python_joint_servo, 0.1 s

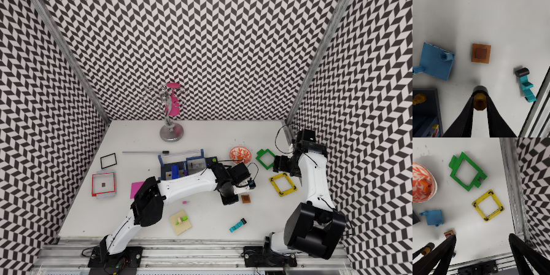R joints -19 83 75 -66 -1 -4, 288 -400 166, 25 -8 -97, -26 -96 1, 90. L joints -65 134 119 -61 2 14, 216 -163 63, 6 -24 -97, -98 -20 -1, 20. Camera -107 -60 880, 63 0 -77, 0 -100 -1
right.servo_j([-0.335, 1.446, 1.305, -1.158, -0.020, -0.070])
right.gripper.move(0.090)
left.servo_j([-1.126, 2.334, 2.075, -1.061, 0.043, 0.236])
left.gripper.move(0.020)

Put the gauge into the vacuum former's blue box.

left.servo_j([-1.126, 2.318, 2.065, -1.050, 0.043, 0.236])
left.gripper.move(0.010)
